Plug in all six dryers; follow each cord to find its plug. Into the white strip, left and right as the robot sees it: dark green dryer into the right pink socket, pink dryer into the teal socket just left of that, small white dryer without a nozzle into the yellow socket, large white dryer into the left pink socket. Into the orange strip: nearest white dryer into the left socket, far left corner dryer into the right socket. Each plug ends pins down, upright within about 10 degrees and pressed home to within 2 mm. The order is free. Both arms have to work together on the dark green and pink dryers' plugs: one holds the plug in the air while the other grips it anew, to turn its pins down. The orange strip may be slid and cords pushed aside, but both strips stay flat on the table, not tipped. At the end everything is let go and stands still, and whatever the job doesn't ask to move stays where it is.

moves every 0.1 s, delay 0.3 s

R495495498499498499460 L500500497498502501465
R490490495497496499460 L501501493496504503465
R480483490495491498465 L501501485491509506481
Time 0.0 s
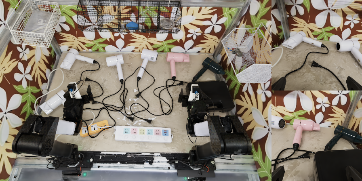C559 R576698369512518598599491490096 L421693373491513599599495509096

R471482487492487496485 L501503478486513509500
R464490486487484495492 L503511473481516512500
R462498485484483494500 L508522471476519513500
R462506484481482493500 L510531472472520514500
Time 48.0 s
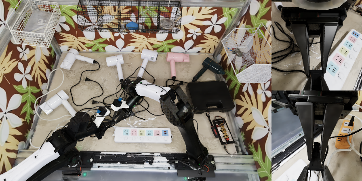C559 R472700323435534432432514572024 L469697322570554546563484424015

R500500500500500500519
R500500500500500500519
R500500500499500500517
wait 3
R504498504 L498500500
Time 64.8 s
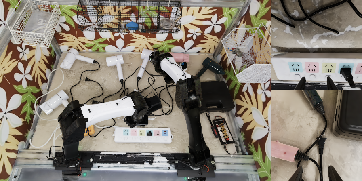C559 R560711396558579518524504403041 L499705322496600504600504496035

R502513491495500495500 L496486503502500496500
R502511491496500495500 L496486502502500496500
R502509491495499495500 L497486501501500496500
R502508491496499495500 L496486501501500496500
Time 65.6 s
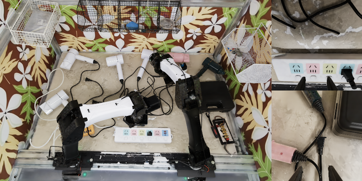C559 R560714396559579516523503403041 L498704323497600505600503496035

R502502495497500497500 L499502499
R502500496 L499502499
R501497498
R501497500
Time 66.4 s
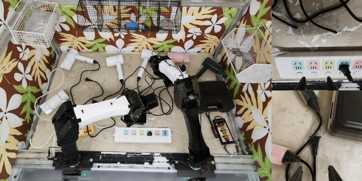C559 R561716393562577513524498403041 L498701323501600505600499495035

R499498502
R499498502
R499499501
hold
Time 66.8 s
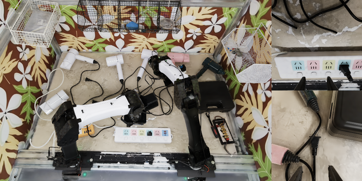C559 R561716393562577513524497403041 L498701323501600505600499495035

hold
hold
R507507503501502501483
R512512505501504501483
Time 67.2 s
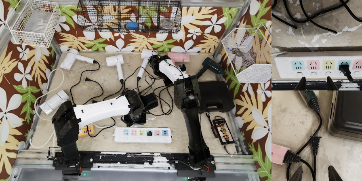C559 R561716394562577513524498403041 L498701323501600505600499495035

R515517506501505501490
R513517505500504500500
R513519504499503500500
R511518503
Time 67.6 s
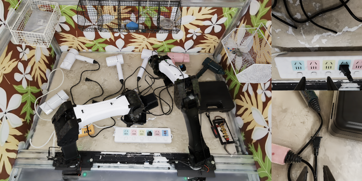C559 R561716394562577514523499403026 L498701323501600505600499495035

R510516503
R511517502
R511517501
R511517501
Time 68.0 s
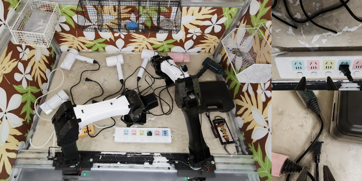C559 R564719395562577513520500402026 L498701323501600505600499495035

R510517500
R509516500
R507513500
R506511500
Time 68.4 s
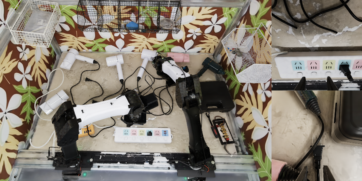C559 R566721396562577513519500402026 L498701323501600505600500495035

R506510499
R506510499
R506510498
R506510498
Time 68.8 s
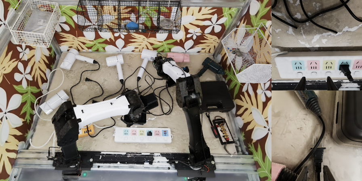C559 R567722396562577513520501402026 L498701323501600505600500495035

R505510498
R503507499
R500503500
hold
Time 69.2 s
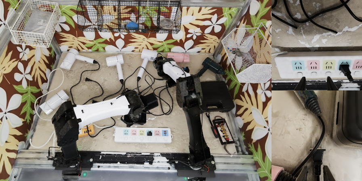C559 R568723396562577512520500402026 L498701323501600505600500495035

hold
hold
R499499500501500500474 L501499501501502499506
R499499500501500500474 L501498502502503497506
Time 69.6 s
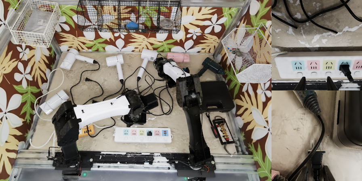C559 R568725396562577511520498402026 L498701323501600505600500496035

R499500500500500500488 L503495505503505494500
R499500499500500501488 L506490508505507489500
R500496497500500501488 L509484511507509485500
R501492495 L512479511508510482500
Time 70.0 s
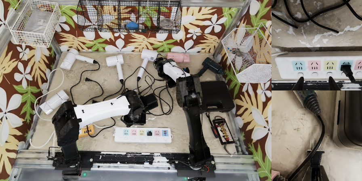C559 R568725396562577512520499402013 L497702322500600505600501494040

R495492492 L514477511508511481500
R488491491 L516479511508512481500
R479487490 L516481511508512481500
R472483488 L516481510509512481500
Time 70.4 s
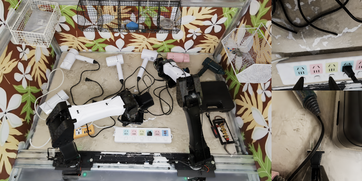C559 R569725395563577512520499402013 L496702325507599507599494488040

R475468491 L517480510509512481500
R484454495 L518479510509512480500
R494457497 L517480510508510483500
R498457493500498502490 L517480510508510483500
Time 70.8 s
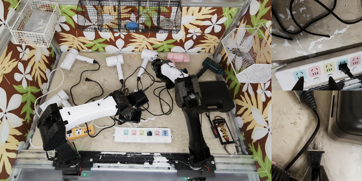C559 R564724393563577511521497402013 L496701327519598510596483479040

R497456488499493502490 L518479510508510482500
R495454485499486504490 L517478510509511480500
R493453483500480506490 L517476511510512479500
R487459485500476508490 L519474512510513479500
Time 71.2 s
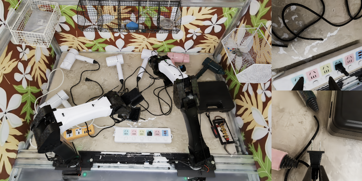C559 R561716393562577512522498402013 L497700329530595511592474471040

R483465490501473509490 L520473512511513478500
R481471493502472509490 L520474512511513478500
R481474493501472509490 L519474510511513478500
R480473494502471510490 L520472511511514478500
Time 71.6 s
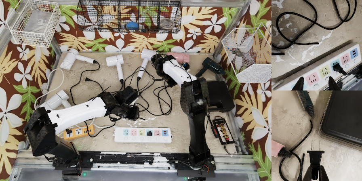C559 R561705386557580519538495408013 L498699331542590512586465463040

R479472495502471510490 L520471511512514478500
R479473493502470510490 L520470511512514477500
R479474493502470510490 L520470510513514477500
R479475492502470510490 L520469510513514477500
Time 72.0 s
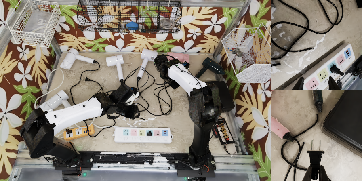C559 R558700381545584530560496420013 L499699334554584510577456454040

R479475492502471510490 L519468510513514477500
R480476492503471510490 L519467510513514477500
R480477491503471510490 L518468509514514477500
R480478490502470511490 L518469509514514477500
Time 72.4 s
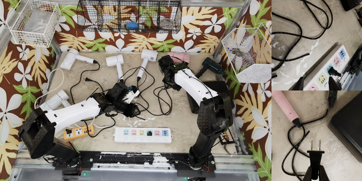C559 R554695376530588537580499440013 L501698336565575508566448446040

R481477491502471511490 L517471508514514478500
R481478491503470511490 L517472509513514478500
R481479489503470511490 L517474509513515479500
R480479488503470511490 L516476508513515479500
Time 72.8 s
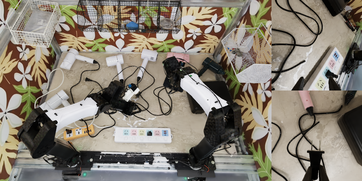C559 R550692371513591540593504463013 L502695339576564506553443438040

R480479488503470511490 L515476507513515479500
R480480486503470511490 L514475506513515479500
R481482484502469511490 L513475506514515479500
R481483482501469511490 L512475506514514479500
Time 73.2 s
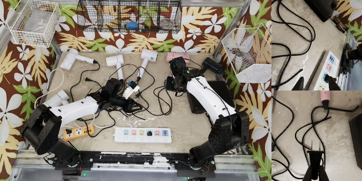C559 R547689366495592539599511487013 L505694342585553501539439431040

R480483481501469511490 L512476505514514479500
R480483480501469511490 L511476504514515479500
R480482480502469511490 L511475504515515479500
R480481480503469512490 L509475504515515479500
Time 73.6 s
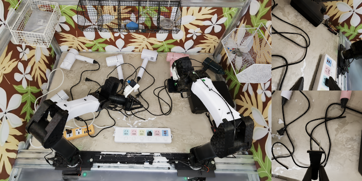C559 R545687362479592534598518513013 L506693344591541496525438426040

R480480480503469513490 L509474504515514479500
R480480481503469513490 L508474504515514479500
R480480481503470513490 L508474505515514479500
R480481482503470513490 L508473505515514479500
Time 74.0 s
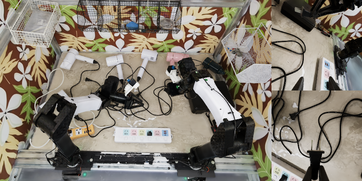C559 R542687356466591522590525537013 L508693346595529488509439422041

R480484482502470513490 L507472505516514478500
R481486482501470513490 L507470506517514478500
R481487481501470514490 L506470505517514478500
R482488481501470514490 L510470502517513481500
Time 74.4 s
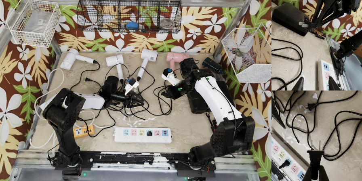C559 R539686351455589510575531559013 L510694348597516481494441419041

R483490481500473514490 L512471498516511483500
R485489486501479512490 L511471495515509486500
R487487490501485511490 L511474492513507489500
R488485493502490510490 L511478490511505492500
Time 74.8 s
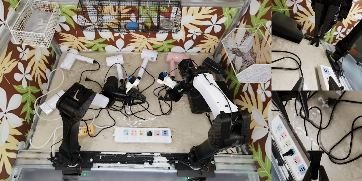C559 R536687346448585495554537576013 L512693351596503473479447418041

R489485495502493509490 L513481489509505494500
R489486496501494509490 L513484491509504495500
R489487496500495509490 L513485493508503495500
R489488496500495509490 L513486494508502495500
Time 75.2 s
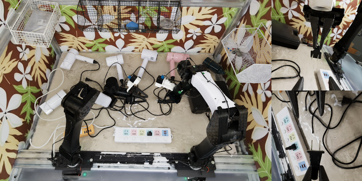C559 R535688343447583487541539582013 L514690351595498470473452416041

R490487497500497508490 L511487496508501496500
R490486498500498508490 L509487498507501496500
R491486498500499508490 L507487500507501496500
R491486499500499508490 L506485500508501495500
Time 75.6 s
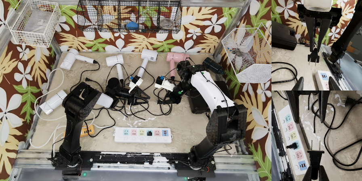C559 R534688342446583485537540584013 L516689349594498467470453417041

R491486499500499507490 L506486500508501495500
R491487499500499506490 L506486499507501495500
R494491499500500505490 L505488499507500496500
R496495498500500503490 L503491499505500497500
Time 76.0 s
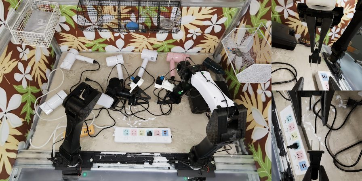C559 R534688342445582484535540585013 L517689349594498467470453417041

R498498499 L501495499503500498500
L500495500
L500496500
L500497500
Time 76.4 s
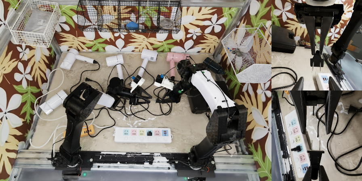C559 R532685342441579484533542585013 L519687348594497466468458415041

hold
hold
hold
L506497499499502499500
